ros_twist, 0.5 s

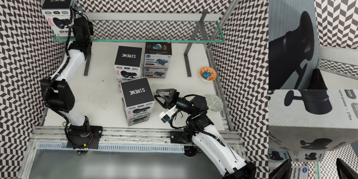R 149 -94 254, 33 94 6, -10 -3 99, 75. L 513 337 356, 91 39 -14, 37 -92 -14, 0. Camera -172 3 919, 46 3 -89, 6 -100 0

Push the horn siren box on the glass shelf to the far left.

right_twist: {linear: {x: 0.000, y: -0.001, z: 0.001}, angular: {x: 0.00, y: 0.00, z: 0.00}}
right_gripper: {position: 0.076}
left_twist: {linear: {x: 0.001, y: 0.000, z: -0.001}, angular: {x: 0.00, y: 0.01, z: 0.00}}
left_gripper: {position: 0.000}
